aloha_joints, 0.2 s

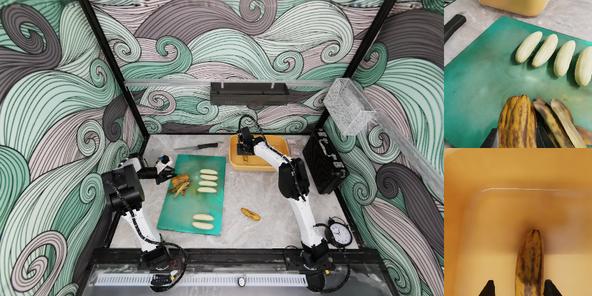R joints 27 140 120 -39 13 22, 551 -72 67, 57 3 -82, 2 -100 -2, 39. L joints 24 115 74 -51 59 91, 381 312 90, 33 -79 -51, -92 -39 1, 30. Camera -134 62 892, 65 0 -76, 0 -100 0
[0.422, 2.002, 1.295, -0.884, 1.035, 1.580, 0.32, 0.464, 2.444, 2.090, -0.673, 0.229, 0.390, 0.42]

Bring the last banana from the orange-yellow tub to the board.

[0.422, 2.002, 1.295, -0.884, 1.035, 1.580, 0.33, 0.461, 2.431, 2.051, -0.644, 0.273, 0.400, 0.43]
